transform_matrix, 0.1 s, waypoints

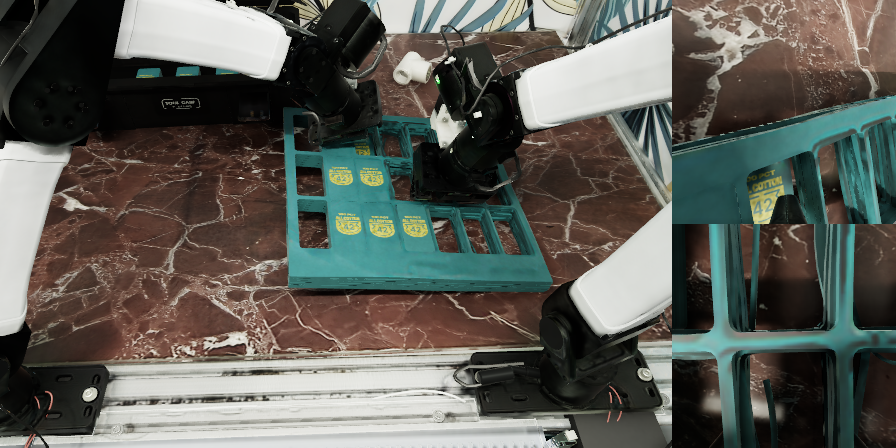R 273 -199 33, 34 18 -92, 4 -98 -17, 49. L 372 -104 61, 40 -39 -83, -12 -92 38, 0. Camera -201 -38 563, 62 -3 -78, -4 -100 1
right matrix: 0.940 0.044 0.339 0.273 -0.018 -0.984 0.178 -0.199 0.341 -0.173 -0.924 0.033; gripper: 0.049
left matrix: 0.907 -0.124 0.402 0.372 0.048 -0.918 -0.394 -0.104 0.418 0.377 -0.827 0.061; gripper: 0.000

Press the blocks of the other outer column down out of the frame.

right matrix: 0.942 -0.014 0.337 0.271 -0.100 -0.965 0.241 -0.196 0.322 -0.260 -0.910 0.037; gripper: 0.007
left matrix: 0.918 -0.119 0.378 0.367 0.029 -0.931 -0.364 -0.105 0.395 0.345 -0.851 0.088
